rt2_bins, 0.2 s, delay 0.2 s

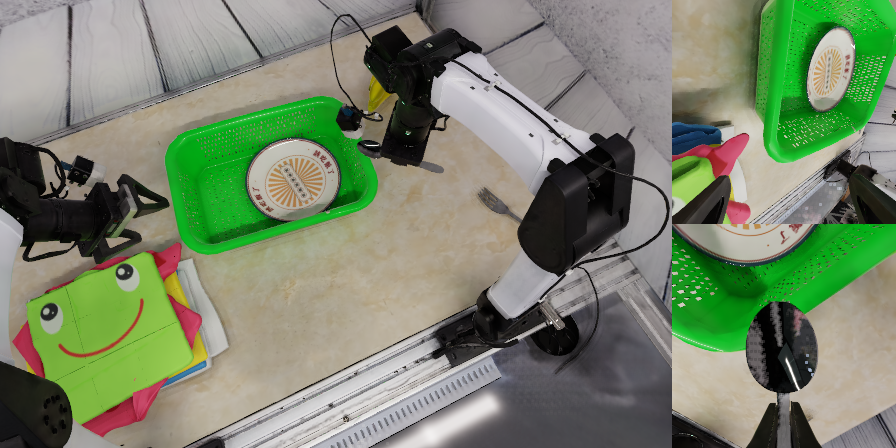R 318 -263 151, 6 0 -100, 74 -67 4, 8. L 377 172 168, 5 -63 -77, 7 -77 63, 87. Camera 4 2 809, 34 -15 -93, -42 -91 0

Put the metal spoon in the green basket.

0 153 161 123 128 124 143 255 128 128 128 128 128 128 0
